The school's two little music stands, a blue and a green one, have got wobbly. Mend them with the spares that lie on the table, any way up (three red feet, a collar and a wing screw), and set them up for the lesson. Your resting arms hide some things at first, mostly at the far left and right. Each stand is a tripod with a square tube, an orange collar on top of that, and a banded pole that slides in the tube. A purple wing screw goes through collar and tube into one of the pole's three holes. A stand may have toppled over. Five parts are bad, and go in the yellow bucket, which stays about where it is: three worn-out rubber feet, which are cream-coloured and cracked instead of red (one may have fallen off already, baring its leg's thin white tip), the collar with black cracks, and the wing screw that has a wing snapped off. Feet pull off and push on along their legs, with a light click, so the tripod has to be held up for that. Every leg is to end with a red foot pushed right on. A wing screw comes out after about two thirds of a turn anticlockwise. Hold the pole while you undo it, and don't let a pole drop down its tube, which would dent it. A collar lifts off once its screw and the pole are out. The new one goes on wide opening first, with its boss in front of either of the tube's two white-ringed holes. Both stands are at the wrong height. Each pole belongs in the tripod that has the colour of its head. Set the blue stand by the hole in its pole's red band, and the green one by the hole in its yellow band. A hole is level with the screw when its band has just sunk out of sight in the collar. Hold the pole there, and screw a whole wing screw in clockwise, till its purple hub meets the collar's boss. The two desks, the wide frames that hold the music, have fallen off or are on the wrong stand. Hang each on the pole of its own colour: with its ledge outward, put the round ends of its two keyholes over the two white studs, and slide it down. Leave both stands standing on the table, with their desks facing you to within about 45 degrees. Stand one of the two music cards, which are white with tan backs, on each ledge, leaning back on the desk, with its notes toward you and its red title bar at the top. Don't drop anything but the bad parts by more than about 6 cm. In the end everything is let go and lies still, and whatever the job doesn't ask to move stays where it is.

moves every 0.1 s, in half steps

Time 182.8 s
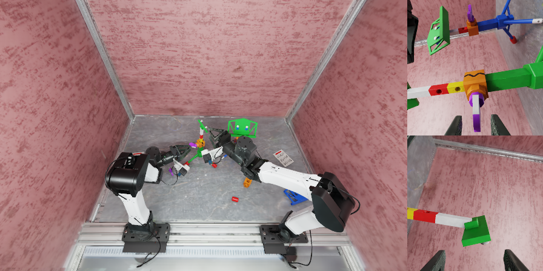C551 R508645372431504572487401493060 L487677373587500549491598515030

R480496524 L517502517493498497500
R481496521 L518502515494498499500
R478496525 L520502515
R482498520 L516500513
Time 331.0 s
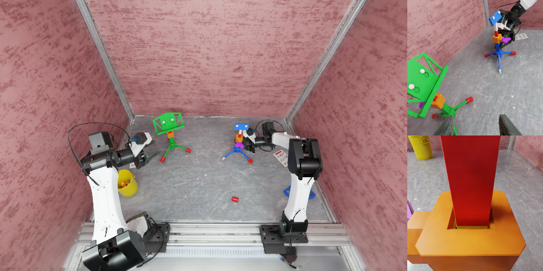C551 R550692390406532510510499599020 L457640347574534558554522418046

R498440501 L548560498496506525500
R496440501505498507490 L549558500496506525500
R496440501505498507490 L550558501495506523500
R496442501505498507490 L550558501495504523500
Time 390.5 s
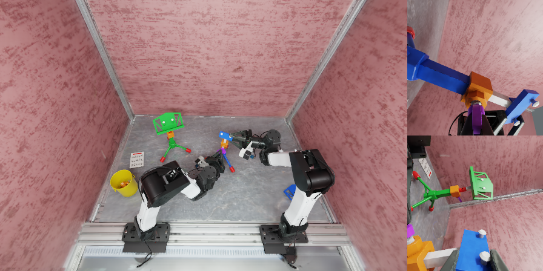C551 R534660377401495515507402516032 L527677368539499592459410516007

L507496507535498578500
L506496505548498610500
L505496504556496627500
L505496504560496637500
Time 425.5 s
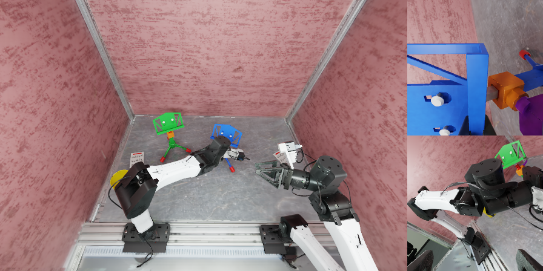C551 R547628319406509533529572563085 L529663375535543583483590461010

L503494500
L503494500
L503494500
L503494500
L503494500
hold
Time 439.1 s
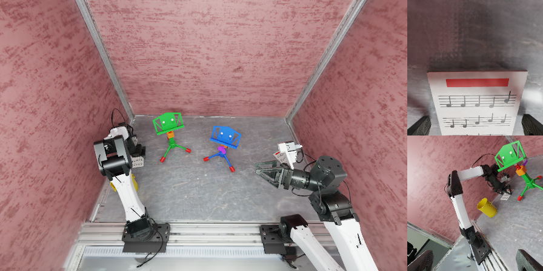C551 R547628319406509533529572563085 L405717377502600498598499519091

L500508497
hold
hold
hold
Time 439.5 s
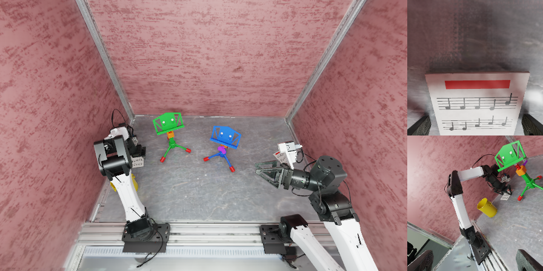C551 R547628319406509533529572563085 L405717377502600499598499519091

L500500497499500498479
L499500498499500498479
L500500497500500500488
L502500499500500500493
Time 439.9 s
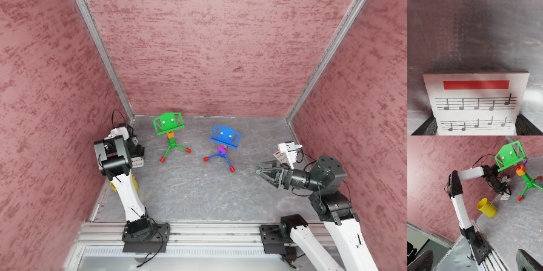C551 R547628319406509533529572563085 L405717377502600499598499519077

L502500499500500500493
L499500498500500500493
L499500498
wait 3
L502470496497500500490
L504442492
L513404491505498504490
L518370497517496507504
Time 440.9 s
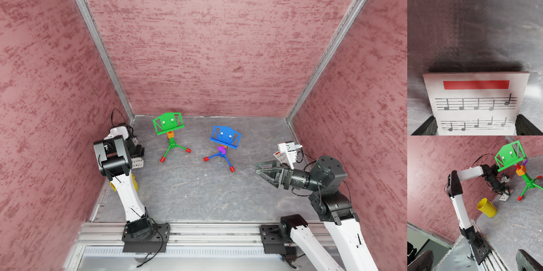C551 R547628319406509533529572563085 L406714375503600496598498519077

L529336499532492514500
L540326494539490517490
L547334484539488517490
L547348479536484516490
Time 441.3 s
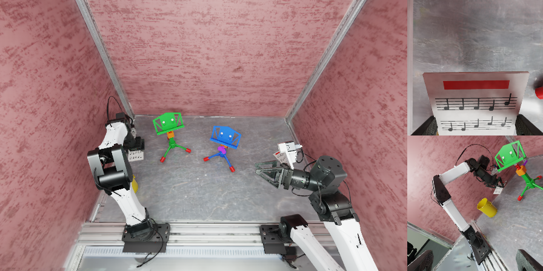C551 R547628319406509533529572563085 L412690374495599515598501522077

L543356477534482517504
L541356478535482519500
L538354478535480519490
L536350475538480520490
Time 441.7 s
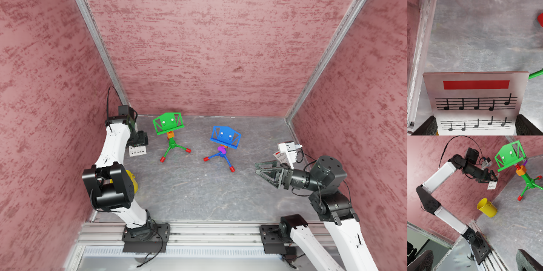C551 R547628319406509533529572563085 L421670370487595529596505527077

L533346477539478521490
L531336481544478520504
L528330480547478521500
L527330476547476521490
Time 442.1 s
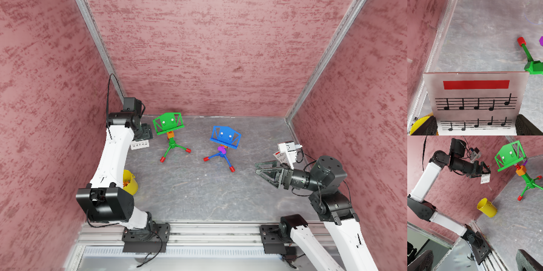C551 R547628319406509533529572563085 L429650368477586545594509533077

L519352479543478519490
L510372483539478517490
L502388486536478513504
L504392488535480512500
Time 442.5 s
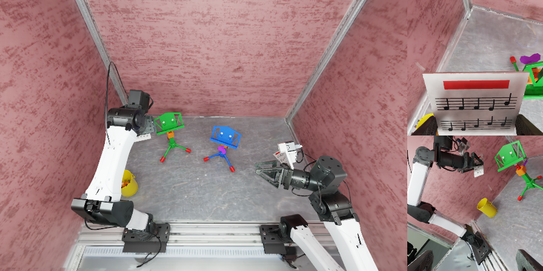C551 R547628319406509533529572563085 L434634367468577555591510539077

L514400502541484510490
L522414514545486508490
L530426525546488507490
L530424532552488505504
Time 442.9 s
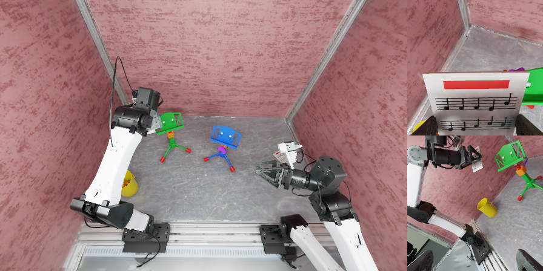C551 R547628319406509533529572563085 L440628370464568564591509541077

L537444542553488502500
L540460550554490501490
L545472557555492498490
L531462547549492497504
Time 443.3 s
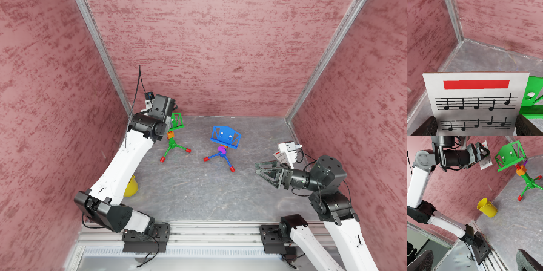C551 R547628319406509533529572563085 L449632377463558573591507541077

L531462544547494497500
L532466541545494498490
L537482538539496500490
L531482534534498500490
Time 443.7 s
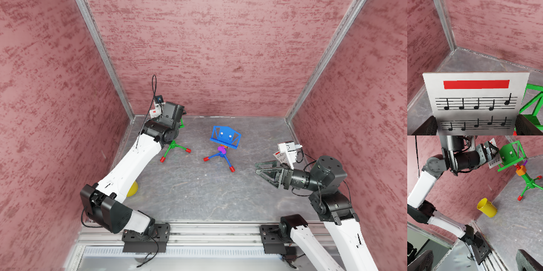C551 R547628319406509533529572563085 L455636382463549579591504541077

L518466526532496497504
L513468525528496498500
L513472522523496501490
L515480521518498502490
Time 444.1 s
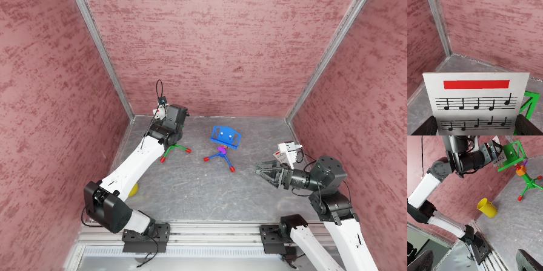C551 R547628319406509533529572563085 L458638385463544582591501541077

L514484517517498503490
L510482515516498501504
L509478513516498501500
L509476513516498501490
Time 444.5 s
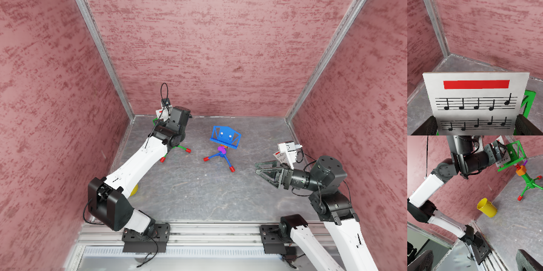C551 R547628319406509533529572563085 L460640386463543583592502540077

L509478513516498501490
L508478511516498501490
L504474509514496500504
L502470506514496500500
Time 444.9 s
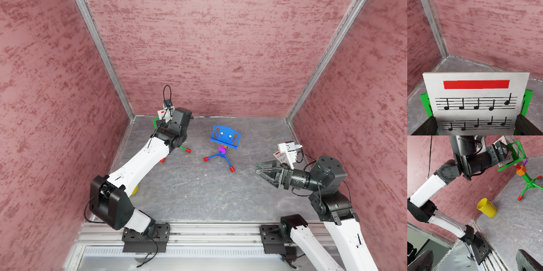C551 R547628319406509533529572563085 L461642387463541583592503539077

L499468506513496498490
L498468504513496498490
L498468504512496499490
L500472503512498499504
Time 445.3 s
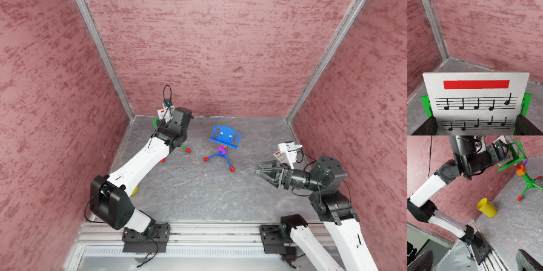C551 R547628319406509533529572563085 L461640388462539584591502540077

L500476503509498499500
L500480500506500498490
L499486498
L499488498502500499504
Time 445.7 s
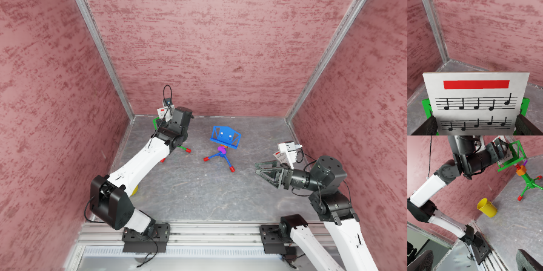C551 R547628319406509533529572563085 L461639388462537585591501541077

L499490498
L499488498502500499490
L500492497
L500494497
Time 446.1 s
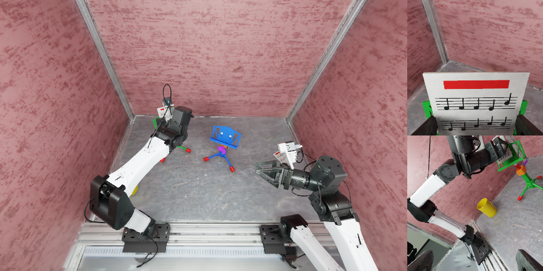C551 R547628319406509533529572563085 L462638388462537585591500541077

L500498497500500500504
hold
L498500497500500500490
hold
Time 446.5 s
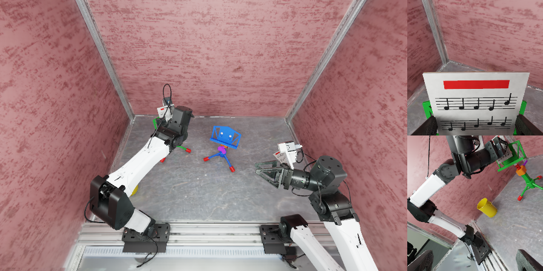C551 R547628319406509533529572563085 L462638388462536585591500541077

L496510508
L492520520499502498504
L493522522
L496532525498504497490
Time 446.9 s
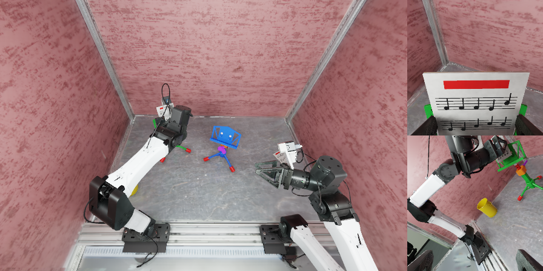C551 R547628319406509533529572563085 L461636389462535586591498541077

L497540527496504498490
L500546524494504499490
L501550519493504500504
L505554514491504501500
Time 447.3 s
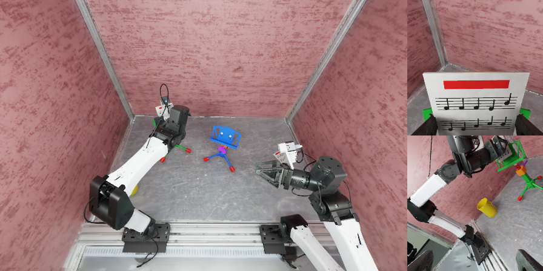C551 R547628319406509533529572563085 L460638390462535586591497541077

L505554511491504501490
L505554511491504501490
L507552510493504500490
L506548508493504500504
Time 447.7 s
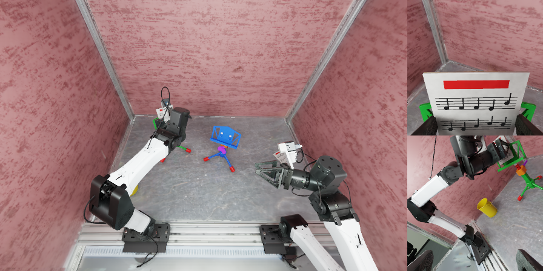C551 R547628319406509533529572563085 L460641390462536585591499541077

L506542508494504499500
L507536510494504499490
L507532510
L507530510
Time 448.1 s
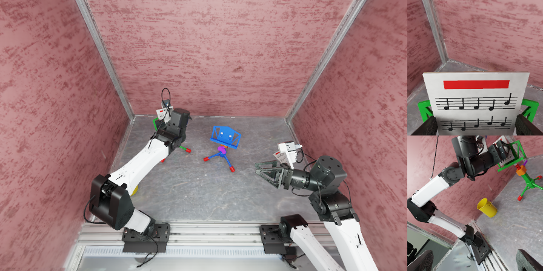C551 R547628319406509533529572563085 L460642390462536585591499541077

L507530510496504498504
L507532510
L506530508496502501490
L503522508
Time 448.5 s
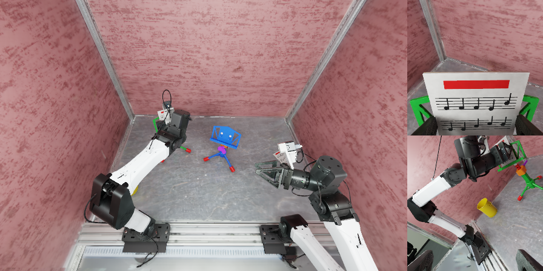C551 R547628319406509533529572563085 L461645391464538585592499540077

L501512504
L498504501500500500504
hold
L497498500500500500490
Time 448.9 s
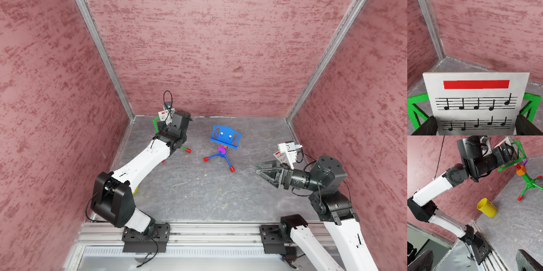C551 R547628319406509533529572563085 L461646391464538585592499539077

hold
hold
L499496498500500500504
hold
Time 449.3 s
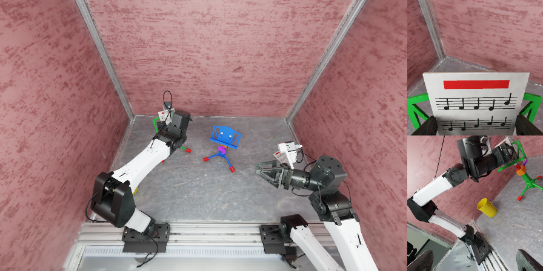C551 R547628319406509533529572563085 L461646391464538585592499539077

L499496498500500500490
hold
hold
R515520507491498491500 L499498498500500500515
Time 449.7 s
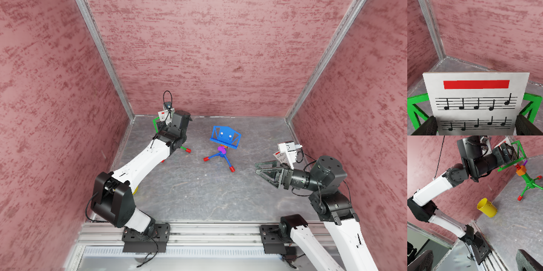C551 R547628319406510533529572563085 L461646391464538585592499539079

R529542514482496485500 L499498498500500500515
R537550518480496482500 L508488480500500500512
R532552507480492482500 L517482461
R525546497487488482500 L523474442
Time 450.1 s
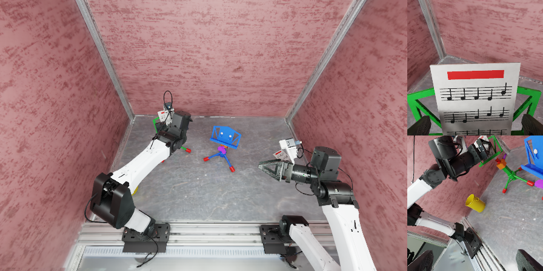C551 R554635326409522535539575553085 L462646389464539585592501538091

R524538493495486482500 L524466434
R530540501498488480500 L511474450502494499500
R534544503498488477500 L496486471503492500500
R539548510500486473500 L491492487501492502500
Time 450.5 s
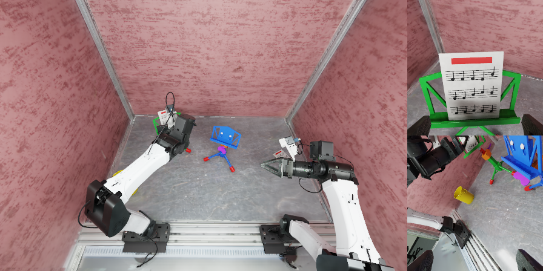C551 R560642331411533532546573550085 L465643383466539585593500537091

R544550513501486467500 L493492490503492500500
R546552517501486467500 L494492492503494500500
R546550517503486466500 L495490493504494499500
R549550521500488466500 L499490496
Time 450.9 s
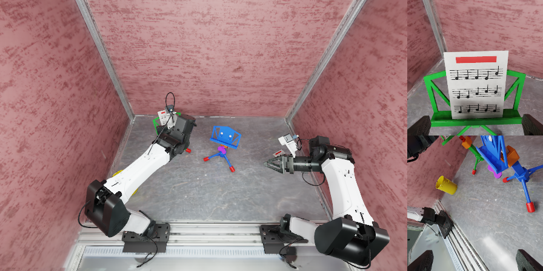C551 R568651337417547529555566552085 L464643382463539585592501539091

R551552527500490466500 L500490497
R539538517499492474500 L500492497
R540540518497492475500 L499492498
R546542527496492473500 L500494500
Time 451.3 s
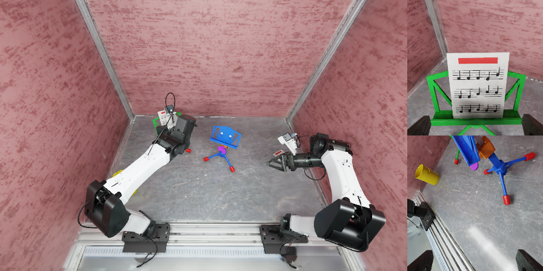C551 R575658342423559527562557553085 L464642381463538585591500541091

R555548537494494470500
R541536523494494477500
R542538522494496477500
R545540525494496475500
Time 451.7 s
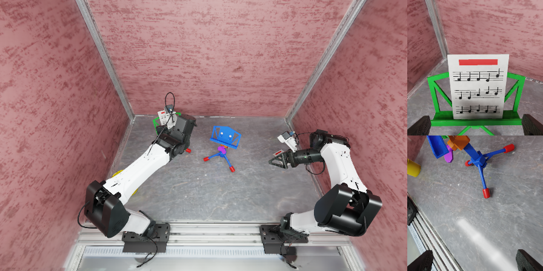C551 R583664348431568524569550552085 L464642381463538585591500541091

R554548535492496471500
R559554539488496469500
R562556539488496469500
R563554537488496469500
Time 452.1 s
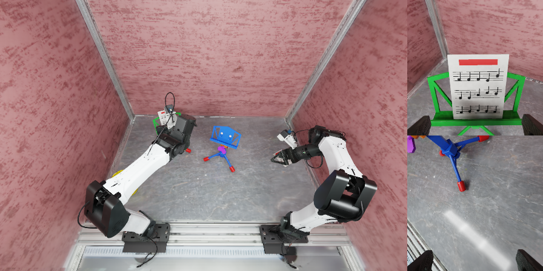C551 R591673356442579521575542551085 L464642381463538585591500541091

R563556537490496468505
R564556535489496466505
R563554537487496468500
R563554537487496468500
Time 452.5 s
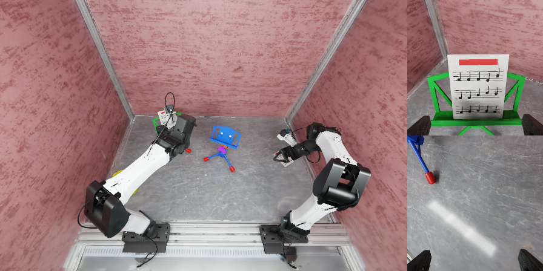C551 R601682363455588517581532550090 L464642381463538585591500541091

R563556537487496468500
R560556533485496469500
R560556533485496469500
R560556533485496469500
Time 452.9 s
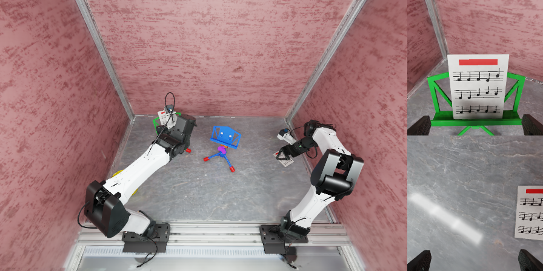C551 R611690370469594513585521548090 L464642381463538585591500541091

R559556532485496469500
R559556532484496470500
R556556531482498471500
R550554529484496474500
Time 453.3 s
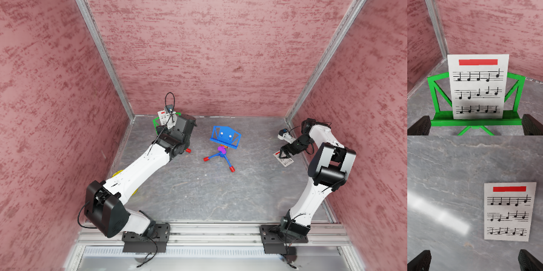C551 R621699377484598509587510548090 L464642381463538585591500541091

R530540515486496480500
R522532511487496485500
R517528510488496486500
R515528511488496489500
